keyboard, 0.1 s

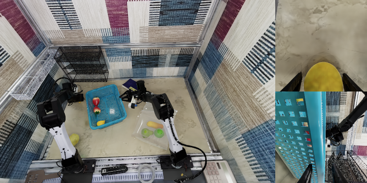R -143 776 545, -97 9 -23, -9 -100 0, 34. L -533 859 595, -7 89 44, 99 0 16, 70. Camera 883, -2 79 62, 100 2 0

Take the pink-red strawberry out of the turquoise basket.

R> x1 L> d1 r20 s4 q1
